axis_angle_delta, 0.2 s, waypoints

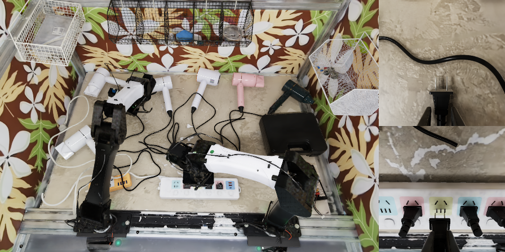R 131 -37 86, 0 0 -100, -1 -100 0, 14. L 491 303 19, 11 64 -76, 98 -18 -1, 24. Camera -119 -17 898, 52 2 -86, 2 -100 -1

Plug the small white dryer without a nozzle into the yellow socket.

right position: -0.1 -0.2 -0.7; rotation: 0.36 0.93 0.00 0.7; gripper: 0.0
left position: 0.0 0.0 0.0; rotation: 0.19 -0.41 -0.89 0.1; gripper: 2.4
